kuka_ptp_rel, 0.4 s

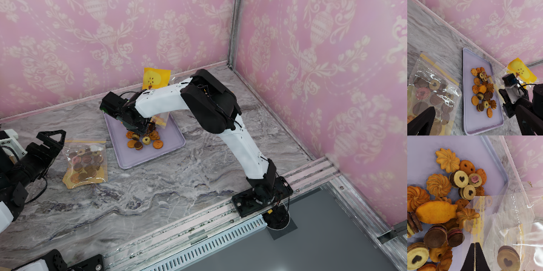R joints 44 124 95 -35 40 -12, 428 -31 94, 67 -23 -70, 48 -59 65, 3. L joints 2 58 27 9 26 -40, 330 241 190, 84 -41 -36, -3 -70 72, 95. Camera -200 -9 712, 58 -25 -78, -40 -92 -1

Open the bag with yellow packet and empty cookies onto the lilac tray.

R: PTP_REL {A1 3.48, A2 4.95, A3 -2.24, A4 8.28, A5 14.64, A6 -6.05}
R: GRIP(0.0)
L: PTP_REL {A1 -0.04, A2 0.03, A3 -0.02, A4 -0.05, A5 -0.13, A6 0.08}
